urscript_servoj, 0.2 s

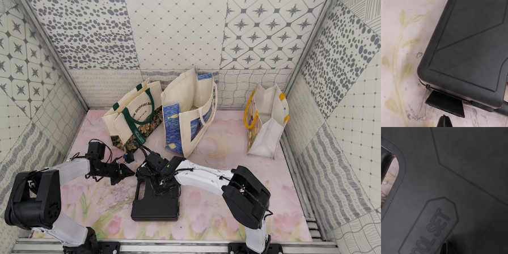R joints 59 107 80 -43 0 27, 223 57 80, 16 29 -94, 52 -84 -17, 0. L joints 2 93 45 -27 41 66, 298 206 47, 22 -66 -72, -94 -34 2, 0. Camera -112 -74 885, 63 2 -77, 1 -100 -1
servoj([1.0228, 1.8725, 1.3966, -0.7432, -0.0029, 0.4771]) # right
rq_move(255) # right
servoj([0.0386, 1.6233, 0.7906, -0.4667, 0.7113, 1.1547]) # left
rq_move(255) # left

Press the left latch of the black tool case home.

servoj([1.0221, 1.9053, 1.3535, -0.7156, -0.0003, 0.4762]) # right
servoj([0.0105, 1.6060, 0.7826, -0.4263, 0.7024, 1.1065]) # left
